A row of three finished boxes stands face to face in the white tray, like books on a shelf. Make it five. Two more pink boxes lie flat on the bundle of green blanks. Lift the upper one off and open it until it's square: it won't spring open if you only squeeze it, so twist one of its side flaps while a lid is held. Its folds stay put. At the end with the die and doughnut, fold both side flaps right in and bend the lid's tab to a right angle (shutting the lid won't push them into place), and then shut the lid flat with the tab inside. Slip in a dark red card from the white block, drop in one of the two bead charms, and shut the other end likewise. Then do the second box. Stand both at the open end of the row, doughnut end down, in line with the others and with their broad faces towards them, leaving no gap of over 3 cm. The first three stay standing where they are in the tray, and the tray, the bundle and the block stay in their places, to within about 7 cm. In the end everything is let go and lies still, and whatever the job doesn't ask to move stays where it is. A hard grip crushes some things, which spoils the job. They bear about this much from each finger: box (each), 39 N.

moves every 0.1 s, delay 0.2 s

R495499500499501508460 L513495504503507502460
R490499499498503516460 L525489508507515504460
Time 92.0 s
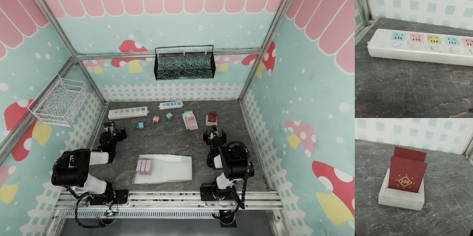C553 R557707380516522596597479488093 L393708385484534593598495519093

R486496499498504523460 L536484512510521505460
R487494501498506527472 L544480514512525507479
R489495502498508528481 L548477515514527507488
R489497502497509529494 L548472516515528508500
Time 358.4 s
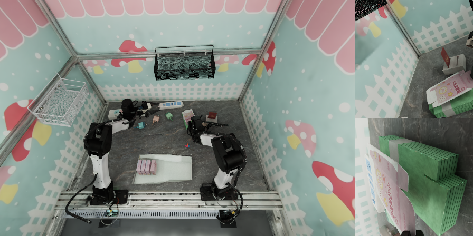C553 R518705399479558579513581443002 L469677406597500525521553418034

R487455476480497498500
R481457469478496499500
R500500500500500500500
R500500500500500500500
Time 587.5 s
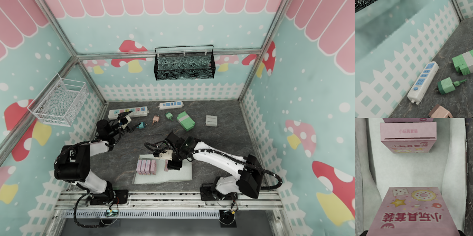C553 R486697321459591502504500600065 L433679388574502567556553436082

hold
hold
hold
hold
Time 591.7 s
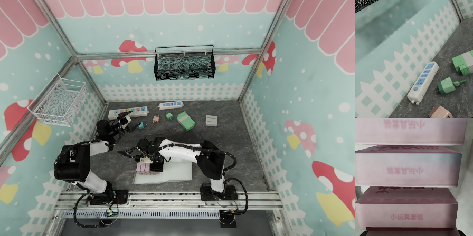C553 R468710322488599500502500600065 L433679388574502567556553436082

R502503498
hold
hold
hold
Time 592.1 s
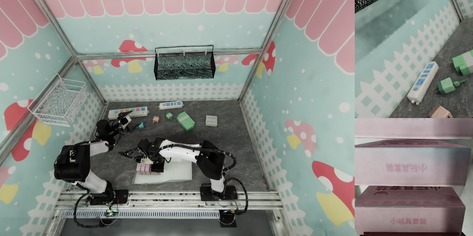C553 R469712322489599500502500600065 L433679388574502567556553436082

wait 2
R501501499500500500523
R501501500500500500523
R500499500500500500514
R498497502
R498486502
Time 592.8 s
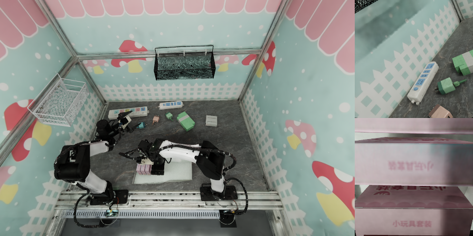C553 R469713321490599500502501600087 L433679388574502567556553436082

R498476502
R499466502
R501460502501500503500
R513465500500500508500
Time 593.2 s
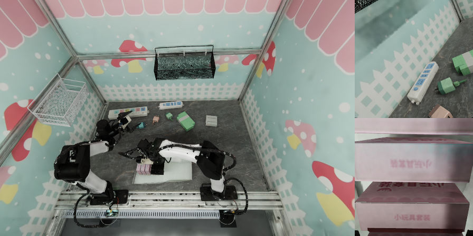C553 R468709321489599500502500600087 L433679388574502567556553436082

R522469499500500512500
R525472499500500515500
R515479501500499513500
R507485502500498512500
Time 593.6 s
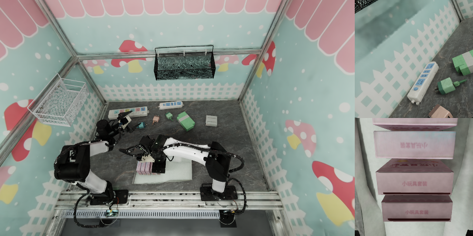C553 R473702321484599500503500600087 L433679388574502567556553436082

R504489501500498511500
R507489501501498511500
R506486501501499511500
R504485502501499511500
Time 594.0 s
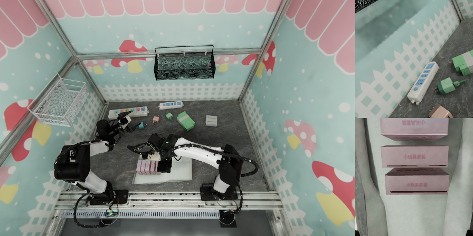C553 R477700320476597500503501600087 L433679388574502567556553436082

R503487502501499510500
R504489502501498510500
R503489501501498509500
R501489502501498508500
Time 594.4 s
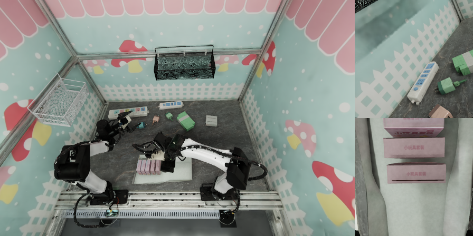C553 R480698320469595500503501600087 L433679388574502567556553436082

R498490502501498506500
R497492502501499505500
R497493501501499505500
R497493501501499505500
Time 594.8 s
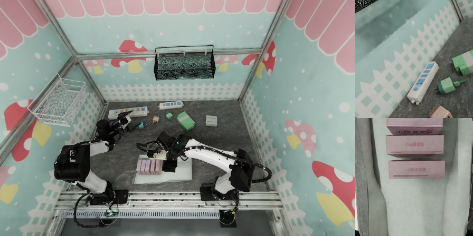C553 R481697320466594500503501600087 L433679388574502567556553436082

R498493501501499504500
R498493502501499504500
R499495502
R499498501
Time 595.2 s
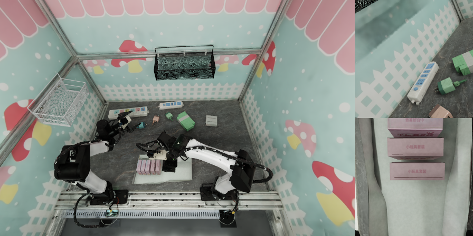C553 R481696320464593500502501600087 L433679388574502567556553436082

hold
hold
hold
hold
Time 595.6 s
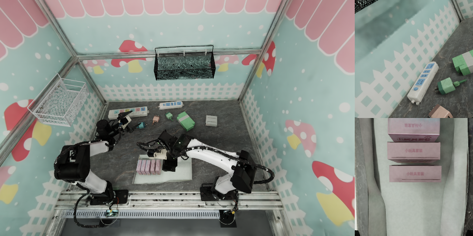C553 R480695321462592500501500600087 L433679388574502567556553436082

hold
R496499514500506499460
R492497529500511499460
R488495542500516499460
R488495535500513499460
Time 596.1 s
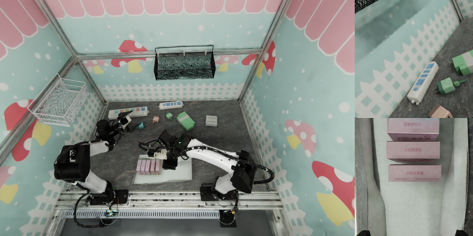C553 R480695322462592501503501600059 L433679388574502567556553436082

R490495535501513499467
R492496539501515498487
R492497548501518498500
R495499539501515497500
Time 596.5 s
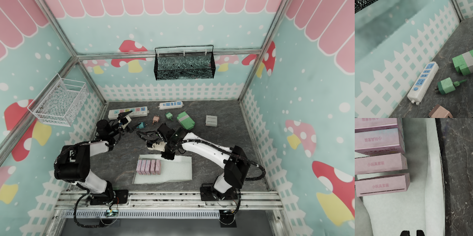C553 R477694334462592505517502599003 L433679388574502567556553436082

R498501538501515497500
R498500540501515497500
R499500549501518498500
R500501539500515497500
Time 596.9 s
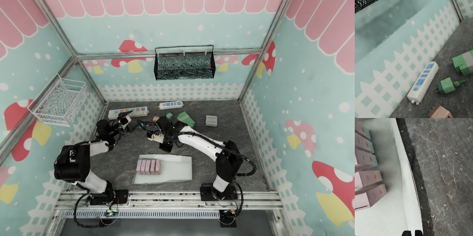C553 R476694344464593509529502596003 L433679388574502567556553436082

R503504538500515497500
R503504540500515497500
R505505548500517497500
R505505539500514497500
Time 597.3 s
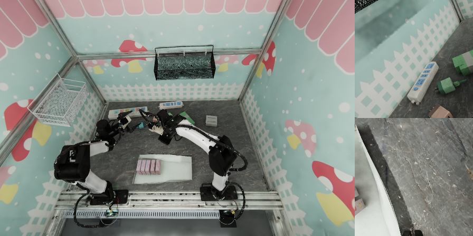C553 R475694357466593515543502590003 L433679388574502567556553436082

R508506537500514497500
R509507538500515497500
R510507546500517497500
R510507538500515497500
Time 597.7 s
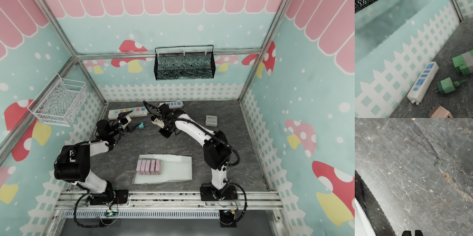C553 R477696368468593518553502585003 L433679388574502567556553436082

R512509536500515497500
R514510536500515497500
R515510544501517497500
R514510537500514497500
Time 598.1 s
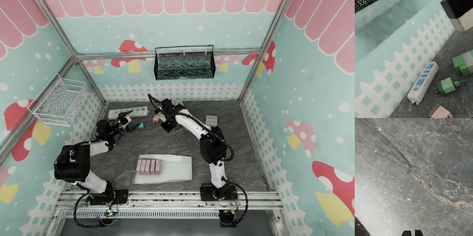C553 R479698379471593522564502577003 L433679388574502567556553436082

R516511535500514497500
R517511536500514497500
R520513541500516497500
R517512533500514497500
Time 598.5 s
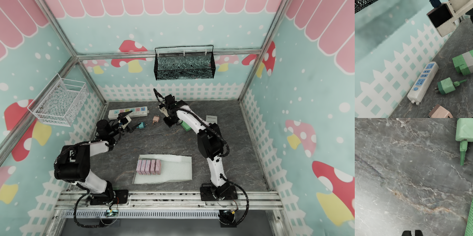C553 R484700390474593525574502568003 L433679388574502567556553436082

R519518530500514497500
R520521530500513497500
R517520530501512498500
R515524530501511498500
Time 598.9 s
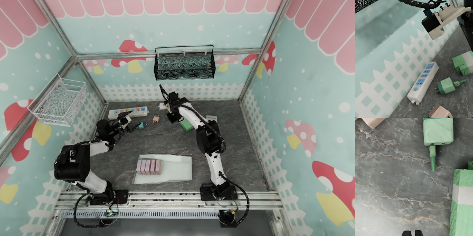C553 R489705399478594527582502557003 L433679388574502567556553436082

R512527525502510498500
R506528519503507498500
R504529515503505499500
R504526510501504498500
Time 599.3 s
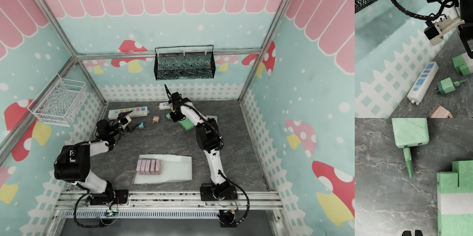C553 R493711406481594529586502551003 L433679388574502567556553436082

R504525508501504498500
R504524508501504498500
R504525506500503498500
R504520506500503497500
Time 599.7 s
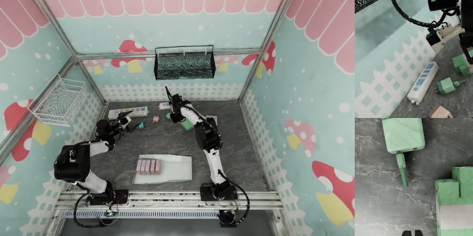C553 R493716406480593530587502550003 L433679388574502567556553436082

R504519506500503497500
R505520505500503497500
R505522504500503497500
R505523503499503497500
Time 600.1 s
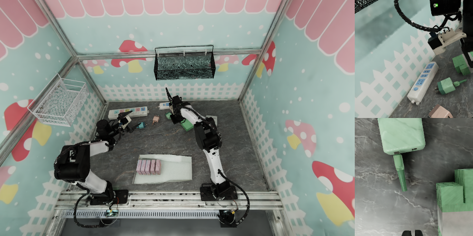C553 R493718407480593531587502550003 L433679388574502567556553436082

R505523504499503497500
R505520504500503497500
R505517504500503497500
R505514503499503497500
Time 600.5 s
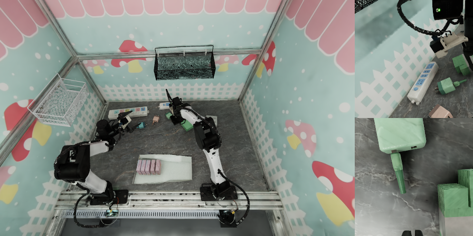C553 R493722407480593531587502550003 L433679388574502567556553436082

R505512504500503497500
R505512504500503497500
R505512504499503497500
R504511502499503497500
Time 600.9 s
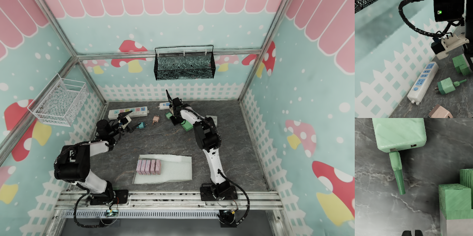C553 R493723407481593531587502550003 L433679388574502567556553436082

R504507502
R502500502
R500496502
R500496502
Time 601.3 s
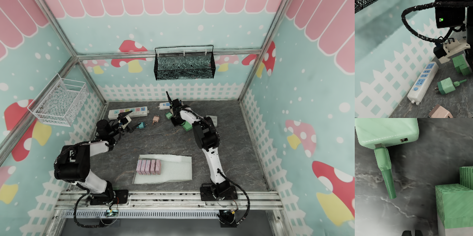C553 R494726407484594530588500548003 L433679388574502567556553436082

R499496502
R499496501
R499496501
R499496501
R499496501
R499497500
hold
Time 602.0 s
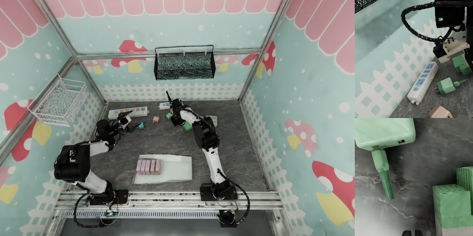C553 R494726408484594531588500547003 L433679388574502567556553436082

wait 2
R505500501
R510500504500502500500
R514499506500503500500
R516499507500504501500
R516499507500503501500
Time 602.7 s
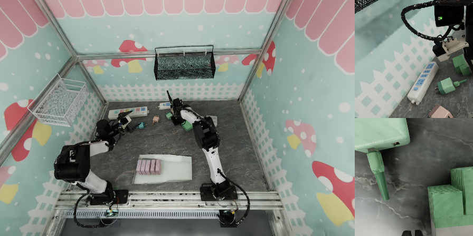C553 R496726409484594531589500546003 L433679388574502567556553436082

R515499506500503501500
R514499505500503500500
R511500504
R509500503500502500500
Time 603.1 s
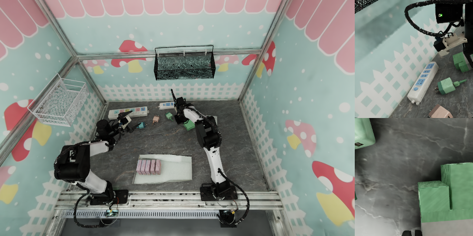C553 R502726411486594532591500542003 L433679388574502567556553436082

R505499502
R506499502
R507500502
R508499503500501500500
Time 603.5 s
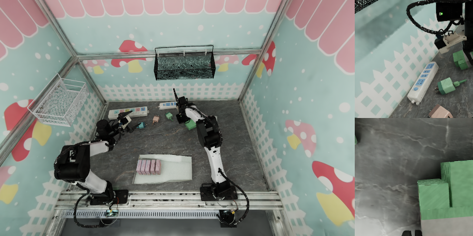C553 R504726412487594532592500540003 L433679388574502567556553436082

R508499503
R505500502
R502499501
hold
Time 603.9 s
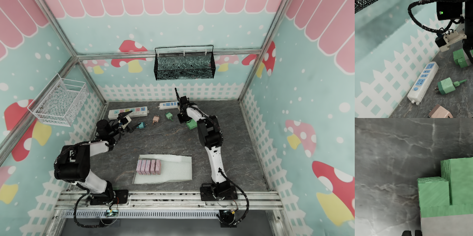C553 R507726413487594532593500538003 L433679388574502567556553436082

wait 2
R494497498
R488494496501497500500
R486480495501497500500
R486467494501497501500
R487452493501497501540
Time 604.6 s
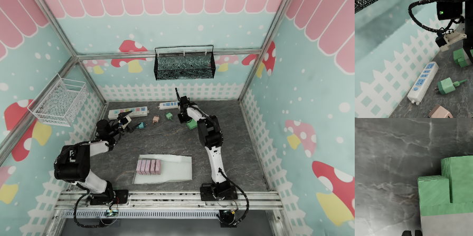C553 R507726413488594531593500538003 L433679388574502567556553436082

R491443491501498501540
R497434486501499501539
R501430481501499500518
R504429477500499500510
